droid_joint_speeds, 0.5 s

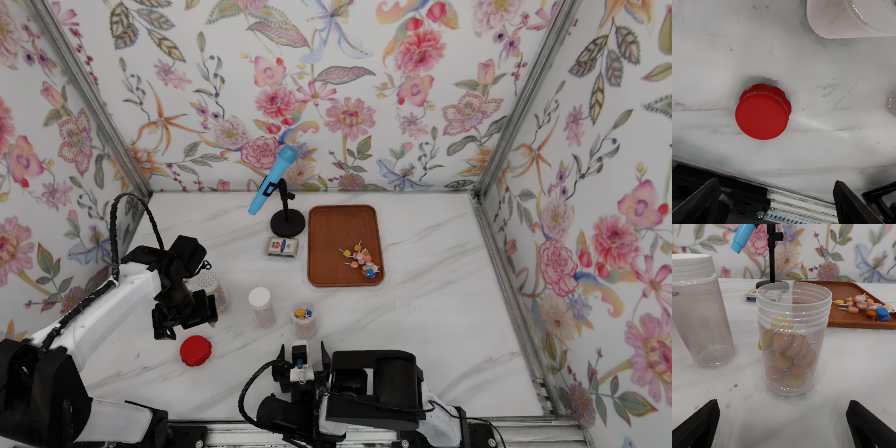R joints 84 121 39 39 76 41, 194 10 47, 98 8 -16, 8 -100 1, 88. L joints -14 82 61 -72 1 -35, 213 251 124, -4 0 -100, 36 -93 -2, 82. Camera -131 -63 894, 64 -1 -76, -1 -100 0

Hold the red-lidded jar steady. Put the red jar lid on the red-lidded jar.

[0.00, 0.00, 0.00, 0.00, 0.00, 0.00, 0.05, 0.13, -0.03, -0.23, 0.20, 0.00, -0.03, 0.05]
